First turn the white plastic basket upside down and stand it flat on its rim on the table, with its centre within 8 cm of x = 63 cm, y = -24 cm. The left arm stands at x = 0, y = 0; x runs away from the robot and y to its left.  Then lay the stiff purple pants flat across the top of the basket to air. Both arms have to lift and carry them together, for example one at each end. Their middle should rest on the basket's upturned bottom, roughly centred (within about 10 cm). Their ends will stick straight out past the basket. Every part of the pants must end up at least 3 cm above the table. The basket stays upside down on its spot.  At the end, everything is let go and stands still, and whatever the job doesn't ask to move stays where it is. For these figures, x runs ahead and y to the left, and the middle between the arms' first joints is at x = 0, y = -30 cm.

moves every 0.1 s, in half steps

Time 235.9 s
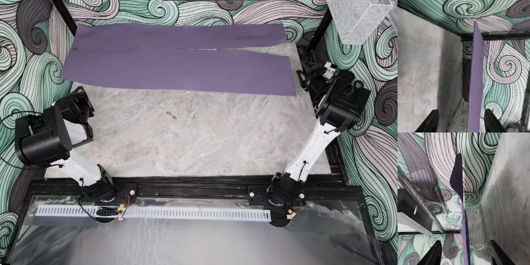C563 R601685427452505587503600496051 L377686396477525594499403525051

done
